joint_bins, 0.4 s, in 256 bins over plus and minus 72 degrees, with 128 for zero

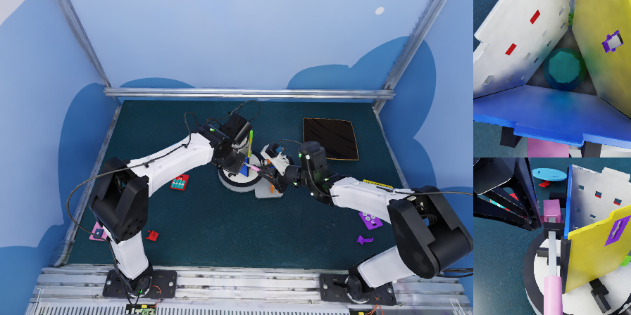R joints 29 88 40 15 -31 -16, 317 -43 132, 40 78 -47, 88 -47 -4, 11. L joints -39 105 84 -47 -8 -10, 346 58 132, 38 -12 -92, -44 -90 -7, 9. Camera -123 27 847, 57 2 -82, 2 -100 0

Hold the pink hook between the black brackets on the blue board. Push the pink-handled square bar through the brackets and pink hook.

128 128 128 128 128 128 0 128 128 128 128 128 128 59
